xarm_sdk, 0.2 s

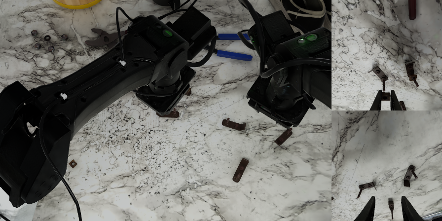R 283 -181 79, 0 0 -100, -57 -82 0, 37. L 318 18 61, 4 -4 -100, 79 -61 6, 12. Camera -1 9 858, 35 2 -94, 1 -100 -1
right.set_servo_cartesian([283.4, -181.1, 78.7, -179.9, -0.1, -34.4])
right.set_gripper_position(348)
left.set_servo_cartesian([318.1, 18.2, 61.4, 176.7, 0.6, 52.6])
left.set_gripper_position(111)

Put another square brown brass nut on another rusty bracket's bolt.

right.set_servo_cartesian([283.3, -180.9, 78.7, -179.8, -0.1, -34.4])
right.set_gripper_position(361)
left.set_servo_cartesian([317.9, 18.5, 65.0, 176.2, 0.4, 51.4])
left.set_gripper_position(0)
